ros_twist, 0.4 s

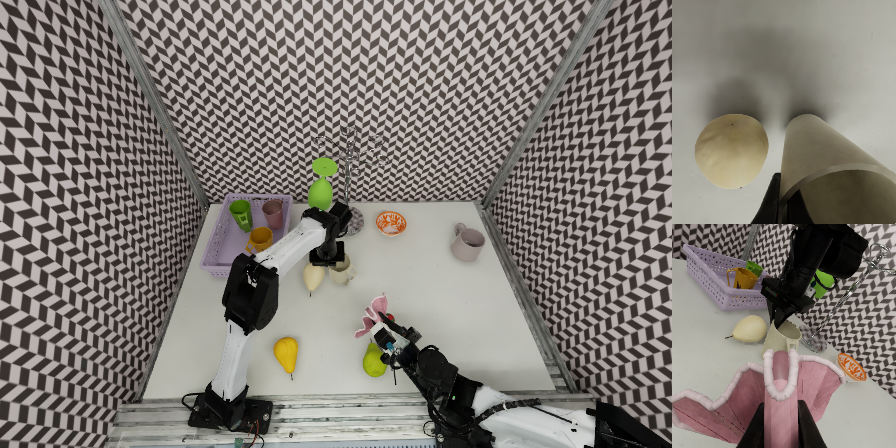R 214 -48 168, 79 59 -16, 59 -64 49, 18. L 410 102 94, 13 -4 -99, 10 -99 5, 5. Camera -69 44 879, 63 5 -77, 9 -100 1

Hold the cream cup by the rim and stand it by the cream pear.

right_twist: {linear: {x: 0.000, y: 0.000, z: 0.001}, angular: {x: 0.00, y: 0.00, z: 0.00}}
right_gripper: {position: 0.000}
left_twist: {linear: {x: 0.003, y: 0.000, z: 0.003}, angular: {x: 0.00, y: -0.01, z: 0.00}}
left_gripper: {position: 0.000}
